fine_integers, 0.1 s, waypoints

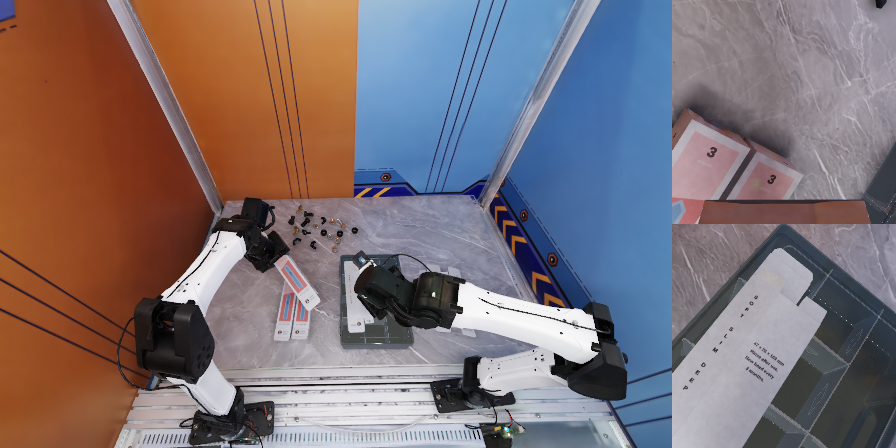R 220 -82 228, 70 12 -70, 45 -84 31, 69. L 375 177 172, 33 -26 -91, 43 -81 39, 48. Camera -123 35 847, 67 -4 -74, -10 -99 -3
21966,-8201,22778,26731,8465,11682,6927,37533,17657,17194,26815,7190,3606,4770

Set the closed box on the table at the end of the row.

20829,-11784,20693,27592,7314,10291,6970,37276,18526,15836,27911,5775,2632,3594
